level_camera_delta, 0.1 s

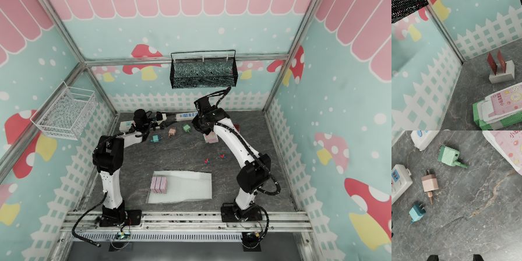R -3 672 531, -28 83 48, 76 50 -42, 25. L -144 709 625, 97 -1 25, 22 53 -82, 34. Camera 922, -2 80 60, 100 2 0

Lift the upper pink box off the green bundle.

R508506502490548531501 L500500500500500500499
